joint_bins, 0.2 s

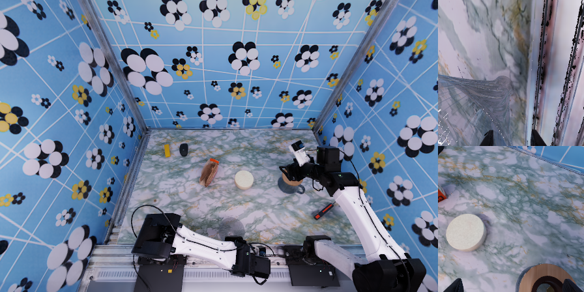R joints 3 62 56 -38 -21 -18, 311 -233 235, 66 38 -65, 49 -87 -1, 78. L joints -99 98 64 -60 -27 -10, 29 17 78, 45 0 -90, -90 1 -45, 30. Camera -113 70 895, 62 0 -78, 0 -100 0

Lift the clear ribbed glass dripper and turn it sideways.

128 128 128 128 128 128 215 128 128 128 128 128 128 0
